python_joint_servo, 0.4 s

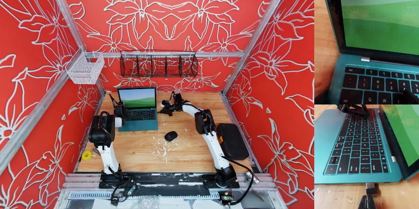R joints 21 155 125 -25 -58 -51, 500 36 18, -2 90 -44, 100 3 0, 0. L joints 4 113 54 18 1 -8, 480 325 19, 75 3 -66, 14 -98 12, 96. Camera -137 67 870, 65 0 -76, 0 -100 0
right.servo_j([0.370, 2.710, 2.182, -0.435, -1.010, -0.896])
right.gripper.move(0.000)
left.servo_j([0.063, 1.974, 0.943, 0.307, 0.013, -0.148])
left.gripper.move(0.096)

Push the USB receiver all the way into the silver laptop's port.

right.servo_j([0.370, 2.704, 2.182, -0.435, -1.010, -0.896])
right.gripper.move(0.024)
left.servo_j([0.024, 1.973, 0.956, 0.299, 0.074, -0.159])
